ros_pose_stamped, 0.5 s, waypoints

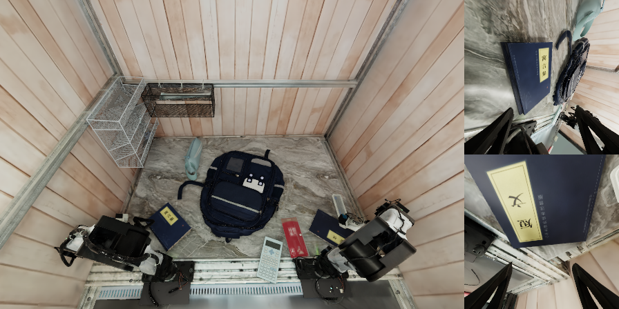R 79 -480 52, -12 -5 -99, 69 -72 -4, 89. L 132 394 98, 52 -55 -65, 45 -47 76, 93. Camera -117 52 888, 63 -1 -78, -2 -100 0
right_pose: {position: {x: 0.0788, y: -0.4804, z: 0.0522}, orientation: {x: 0.926, y: 0.371, z: -0.066, w: 0.003}}
right_gripper: {position: 0.0888}
left_pose: {position: {x: 0.1321, y: 0.3944, z: 0.0978}, orientation: {x: 0.843, y: 0.337, z: 0.154, w: 0.391}}
left_gripper: {position: 0.0930}

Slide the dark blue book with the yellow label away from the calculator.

right_pose: {position: {x: 0.0781, y: -0.4907, z: 0.0582}, orientation: {x: 0.918, y: 0.387, z: -0.078, w: 0.023}}
right_gripper: {position: 0.0898}
left_pose: {position: {x: 0.1321, y: 0.3942, z: 0.0979}, orientation: {x: 0.843, y: 0.337, z: 0.154, w: 0.391}}
left_gripper: {position: 0.0934}
